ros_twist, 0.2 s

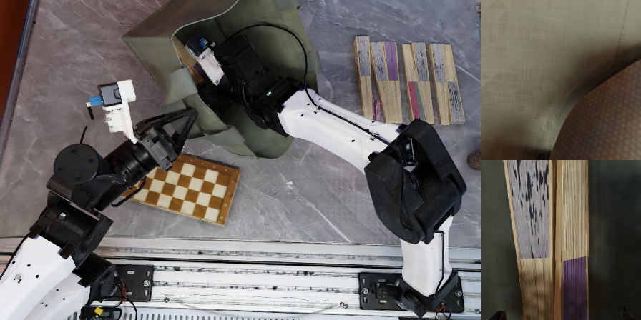R 409 107 102, 53 57 -63, 76 -65 5, 71. L 255 119 251, 71 -70 -3, -43 -47 77, 18. Camera -2 22 817, 31 2 -95, 3 -100 -1

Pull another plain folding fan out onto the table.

right_twist: {linear: {x: 0.005, y: 0.002, z: -0.001}, angular: {x: 0.00, y: 0.01, z: 0.01}}
right_gripper: {position: 0.073}
left_twist: {linear: {x: 0.000, y: 0.000, z: 0.000}, angular: {x: 0.00, y: 0.00, z: 0.00}}
left_gripper: {position: 0.000}
